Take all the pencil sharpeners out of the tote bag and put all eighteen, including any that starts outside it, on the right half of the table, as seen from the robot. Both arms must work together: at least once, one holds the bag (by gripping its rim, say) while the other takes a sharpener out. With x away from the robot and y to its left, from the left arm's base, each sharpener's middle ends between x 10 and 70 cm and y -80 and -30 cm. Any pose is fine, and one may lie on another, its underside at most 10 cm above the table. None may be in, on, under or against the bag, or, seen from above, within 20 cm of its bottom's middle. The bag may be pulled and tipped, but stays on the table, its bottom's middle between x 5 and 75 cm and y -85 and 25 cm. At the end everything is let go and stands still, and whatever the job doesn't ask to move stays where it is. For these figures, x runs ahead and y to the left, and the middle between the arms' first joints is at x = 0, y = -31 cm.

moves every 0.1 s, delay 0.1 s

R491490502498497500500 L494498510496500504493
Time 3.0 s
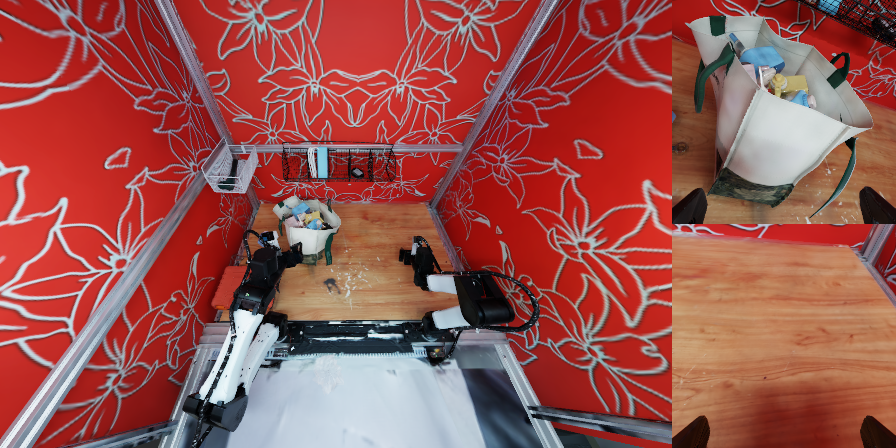C550 R601706378515545588599488489092 L460655353517537591592462498093

R482481504496494501500 L488496521493500508493
R467462509494490501490 L479490538487501514485
R455447513494487502490 L474483547485503518488
R448445510489484502488 L471481554484505520483
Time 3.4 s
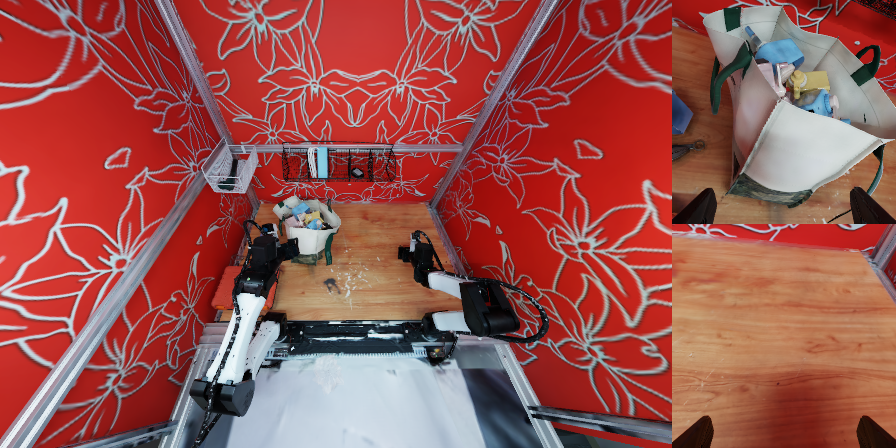C550 R598701379512548587599488493087 L457657359512548587594467505081

R447452504485484502493 L470484555483506520488
R447458500481484501490 L470492553482506518486
R446460498480483501493 L470493551484506516491
R445465500479483501489 L471500549486505511491
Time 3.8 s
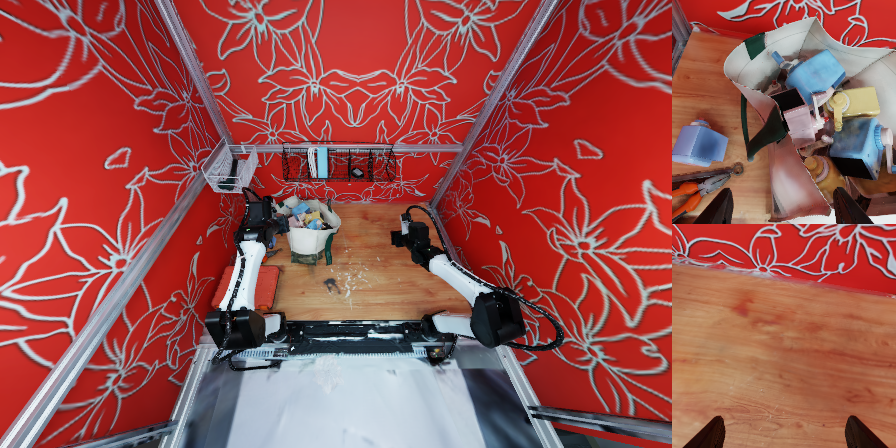C550 R581678386495551586599490512073 L446654381503566575599486509060

R443470500479483501493 L471506548487504508495
R439477501480483501491 L472511548489503504494
R436480501482484501494 L474512549491503500500
R434488503484486501492 L479511542493502498500
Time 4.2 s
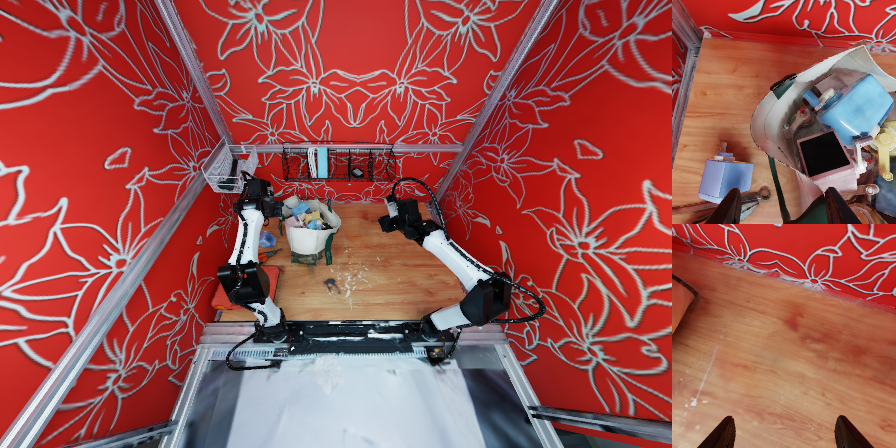C550 R559660392478563574594494533059 L435656403499577564600496508050

R434494505486487501495 L483509536494502498500
R435505508488489502495 L492505519496502498500
R436511510490491502500 L497500506497503499500
R436515512492492503500 L500499497498502499500
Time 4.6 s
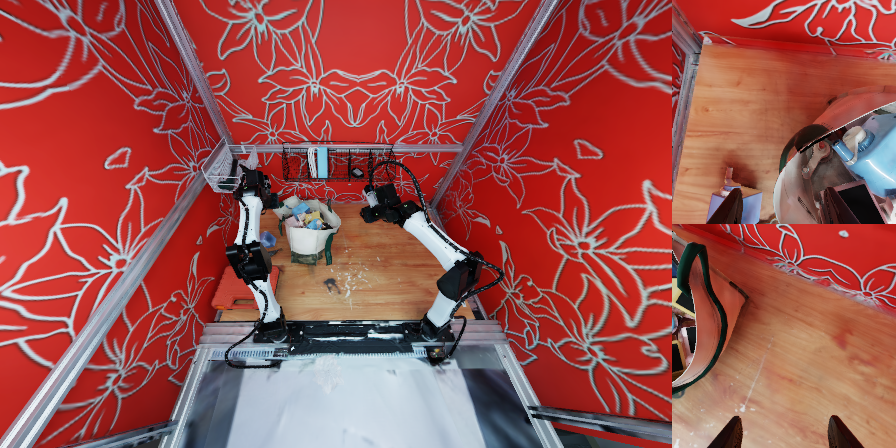C550 R537656397467569564588500547051 L429660415500580560600494508049

R434515513494492503500 L500496497
R441512513495494504500 L499498499
R448510511496495504500 L499497500
R469506505497497503500 L499497500
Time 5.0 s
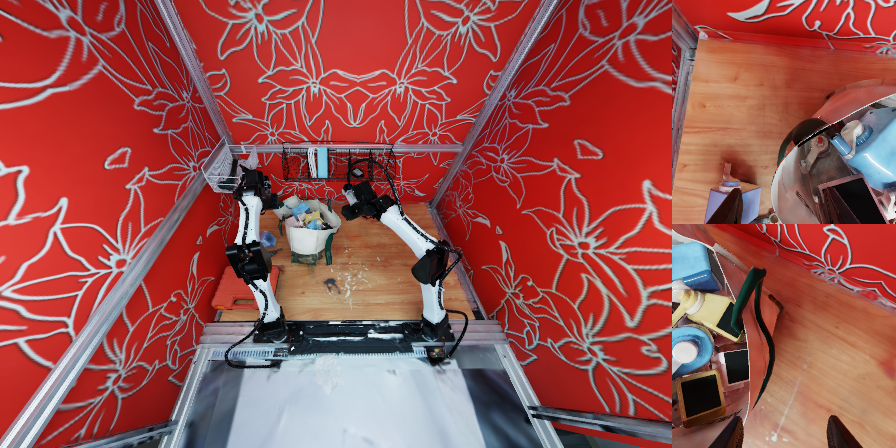C550 R517661403460571557584504554050 L430660414501581559600494507049

R486503500497499501500 L499498501
R496502496
R497499498
R496501499
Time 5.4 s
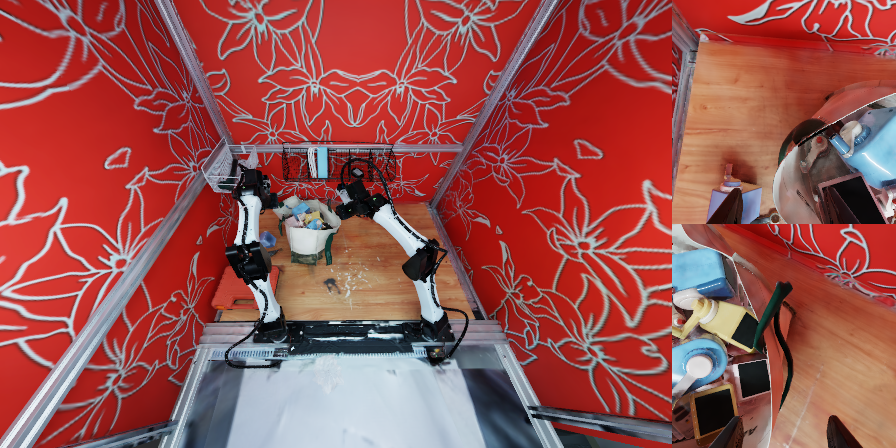C550 R512661404458572556583505556050 L429659414501580559600494506049

R496502499
R496502499
R497502499
R497502499
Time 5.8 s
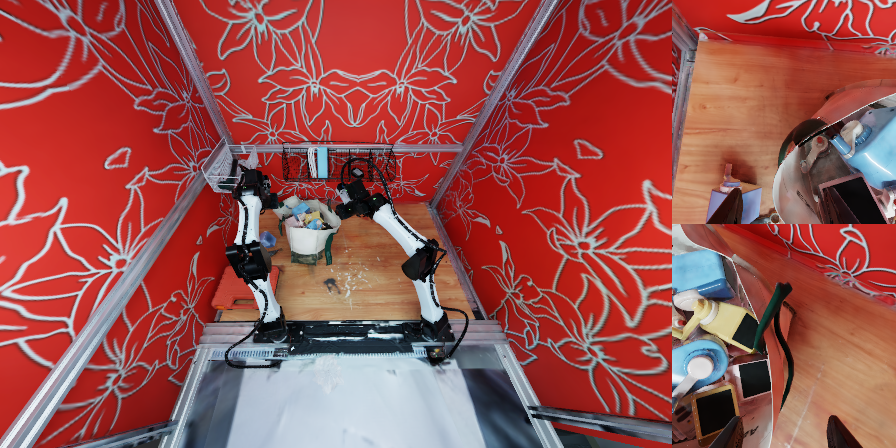C550 R512661404458572555583506555050 L429659414502581559600494506049

R498501499
hold
hold
hold
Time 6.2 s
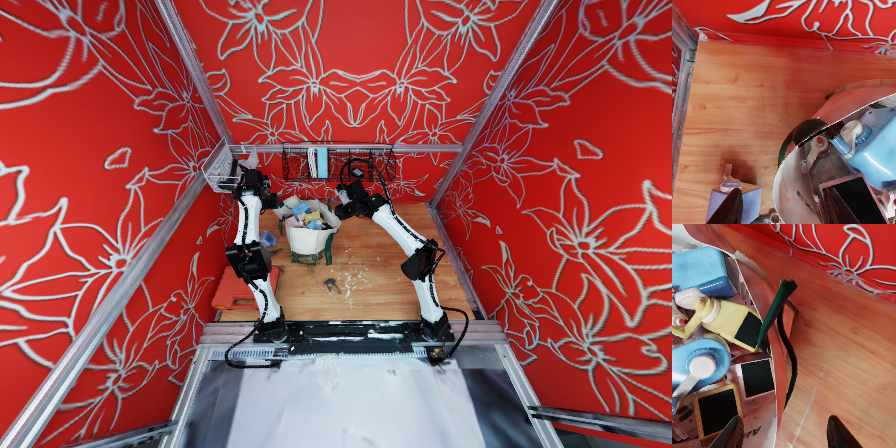C550 R511662403458572555583507555050 L429659414502581559600494506049

hold
R496507503501499501494 L500508503
R492515506501499501494 L501517507500501500500
R488523509 L502526510500501500494
R485525511 L503532511500502500494
R482527513 L504532514
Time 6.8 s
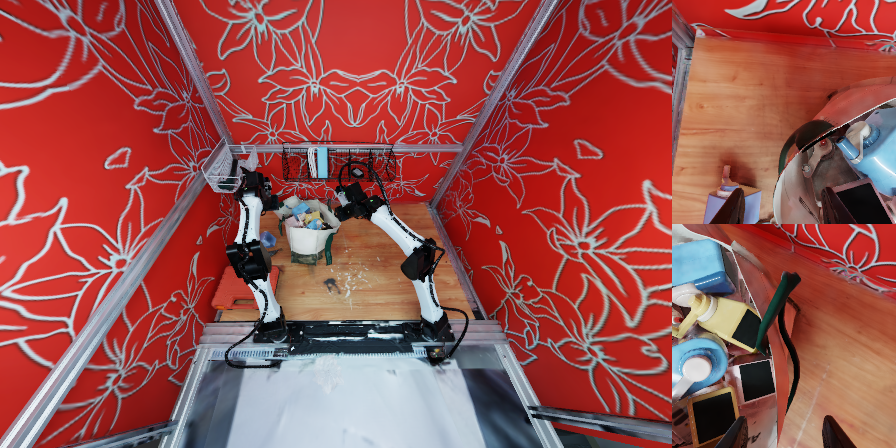C550 R510666404457573554583507556045 L429664415502581558600493506045

R483530513 L504530515502502500500
R488522510501500500460 L504519513503502500460
R494513507501501500460 L503510509502502500460
R498504505502501501478 L503507504501501500479
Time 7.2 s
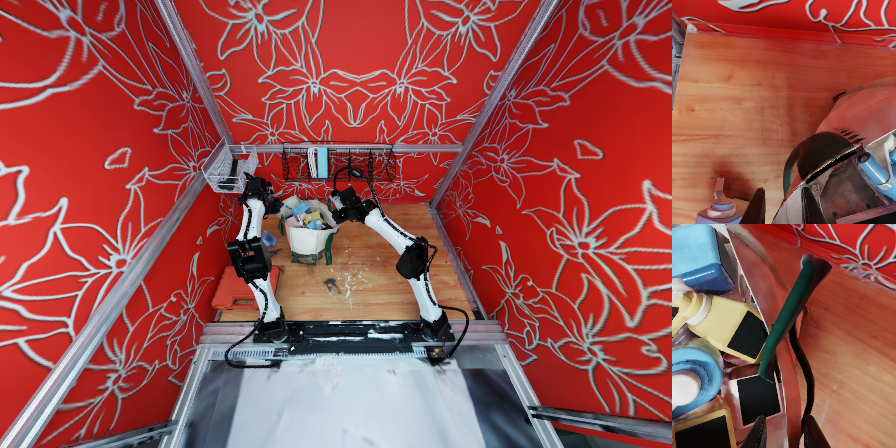C550 R506674407458573554583506556014 L429671418502581559600493506018

R493501500501498503494 L504507504501502501486
R492501500501498503495 L504507504501502501486
R493501500500498503495 L503506504501502501487
R493501500500498503495 L503504504
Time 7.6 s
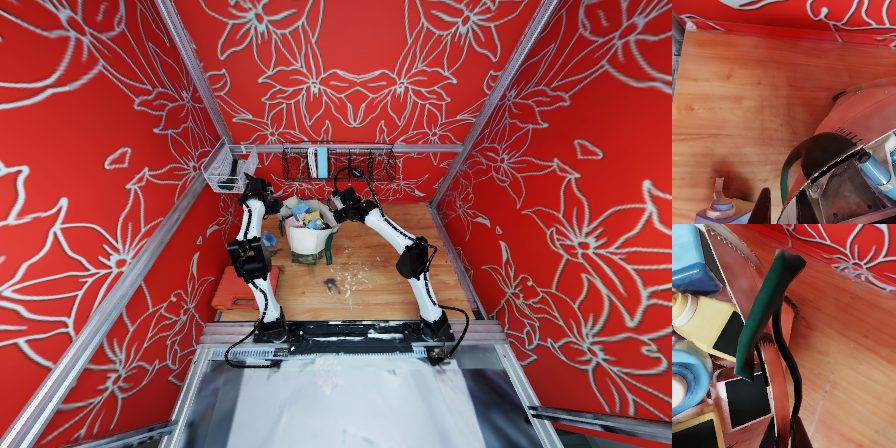C550 R507674408459573555584505555006 L429671418502581559600493506015

R493501499500498502495 L503502504
R493501499500498502495 L503502504
R493501499500498502495 L503502504
R493501499500498502495 L502502503
R493500499 L502501504
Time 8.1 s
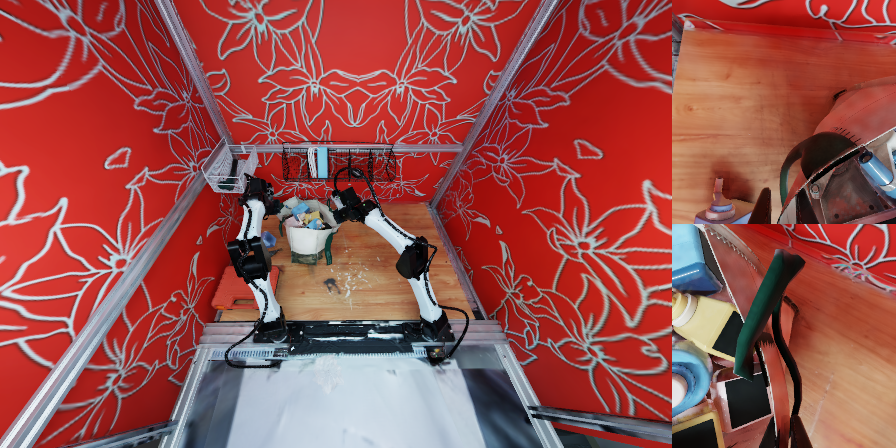C550 R507674408459573555584505555006 L429672418503581558600493505014

R493500499 L502500504
R494500499 L502498503
R494500499 L502498503
R498501494 L507499499
R503501489 L512498495
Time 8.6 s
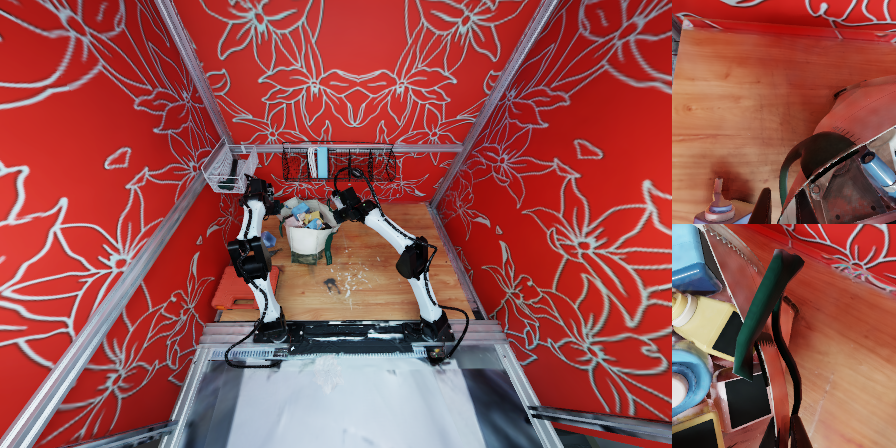C550 R507675408459573555584505555006 L429673418503581558600493505014

R510498482500499502495 L519497489501501500490
R517492475500500502495 L526494483
R524489465 L534490475501503498490
R530490459498500499495 L540488469500503497490
